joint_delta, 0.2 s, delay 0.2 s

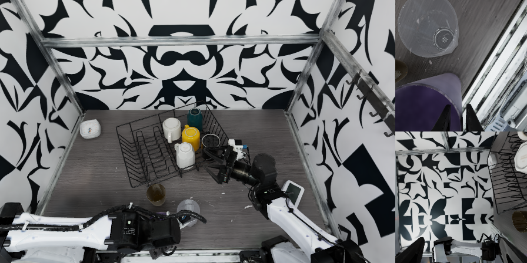R joints 17 60 26 34 -47 90, 263 -94 270, 43 90 0, -2 0 -100, 95. L joints -85 74 53 -50 -13 -21, 65 42 118, 25 -26 -93, -87 -49 -9, 17. Camera -121 -56 889, 63 -1 -78, -1 -100 0

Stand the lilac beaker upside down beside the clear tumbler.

R500500500500500500501 L500496545450509499483
